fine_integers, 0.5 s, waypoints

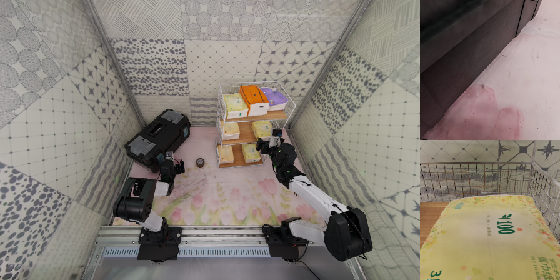R 405 -225 278, 99 11 -11, 11 -99 0, 81. L 378 289 62, 88 7 -47, 9 -100 3, 93. Camera -119 76 892, 63 -1 -77, 0 -100 1
40492,-22538,27807,-22799,-1296,-20462,8064,37780,28945,6192,-26746,-1474,-16036,9300

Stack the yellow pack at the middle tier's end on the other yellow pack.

35001,-23124,29371,-22721,-1093,-20904,4002,37795,28948,6220,-26738,-1477,-16048,9300
